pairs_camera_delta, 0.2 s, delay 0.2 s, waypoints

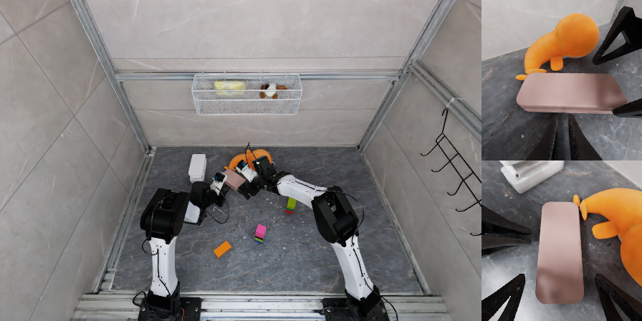R 24 108 1022, -50 16 85, 64 -59 49, 93. L -66 125 1035, 59 -31 75, 77 48 -41, 12. Camera 901, -1 -65 -76

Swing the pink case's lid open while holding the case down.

R: position x=+5 y=+15 z=+11 rotation rx=-0.7 ry=+1.3 rz=-0.4 grip=+1 | L: position x=+0 y=+0 z=-1 rotation rx=-0.2 ry=-0.2 rz=+0.2 grip=-1
